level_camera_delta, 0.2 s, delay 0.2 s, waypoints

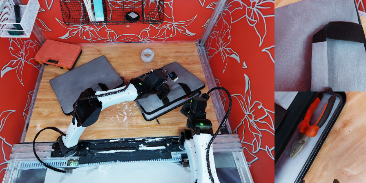R 296 825 349, 15 74 66, 81 29 -51, 30. L 185 786 444, 71 61 35, 46 -3 -89, 18. Camera 916, 1 88 48, 100 -1 0

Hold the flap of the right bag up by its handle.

R483503491486474494499 L499535494500501505532
